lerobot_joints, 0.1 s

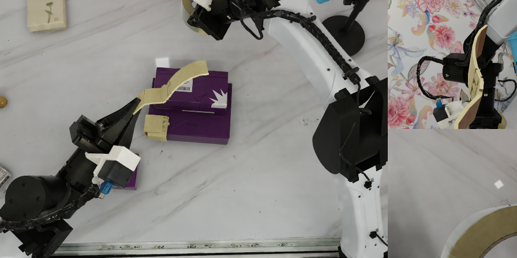R joints 25 132 125 -47 -20 -32, 510 -13 151, 36 54 -76, 88 -47 8, 26. L joints -42 54 16 56 0 41, 242 84 301, 70 -64 31, -35 -69 -63, 1. Camera -1 5 851, 35 -1 -94, -2 -100 0
{"right_j1.pos": 24.5, "right_j2.pos": 131.7, "right_j3.pos": 124.9, "right_j4.pos": -47.0, "right_j5.pos": -19.8, "right_j6.pos": -32.1, "right_grip.pos": 27, "left_j1.pos": -42.2, "left_j2.pos": 53.7, "left_j3.pos": 16.5, "left_j4.pos": 55.6, "left_j5.pos": 0.4, "left_j6.pos": 41.0, "left_grip.pos": 2}

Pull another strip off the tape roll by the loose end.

{"right_j1.pos": 26.8, "right_j2.pos": 137.4, "right_j3.pos": 126.9, "right_j4.pos": -45.1, "right_j5.pos": -15.1, "right_j6.pos": -27.6, "right_grip.pos": 0, "left_j1.pos": -42.2, "left_j2.pos": 53.6, "left_j3.pos": 16.3, "left_j4.pos": 55.6, "left_j5.pos": 0.6, "left_j6.pos": 40.5, "left_grip.pos": 0}
